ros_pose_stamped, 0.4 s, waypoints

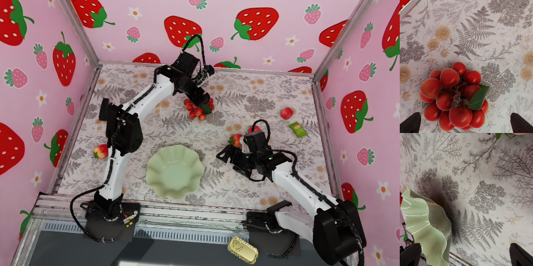R 201 -120 93, 23 60 -77, -21 -74 -64, 94. L 480 4 145, 33 -43 -84, -78 -63 1, 94. Camera -137 -30 959, 47 3 -88, 7 -100 1
right_pose: {position: {x: 0.2005, y: -0.1198, z: 0.0931}, orientation: {x: -0.930, y: 0.138, z: -0.073, w: 0.332}}
right_gripper: {position: 0.0943}
left_pose: {position: {x: 0.4795, y: 0.0044, z: 0.1452}, orientation: {x: 0.865, y: -0.413, z: 0.254, w: 0.128}}
left_gripper: {position: 0.0943}

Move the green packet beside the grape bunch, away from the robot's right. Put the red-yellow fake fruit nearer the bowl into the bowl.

right_pose: {position: {x: 0.2555, y: -0.2316, z: 0.0855}, orientation: {x: -0.975, y: -0.026, z: -0.032, w: 0.218}}
right_gripper: {position: 0.0946}
left_pose: {position: {x: 0.3731, y: -0.0341, z: 0.1502}, orientation: {x: 0.835, y: -0.492, z: 0.223, w: 0.102}}
left_gripper: {position: 0.0954}
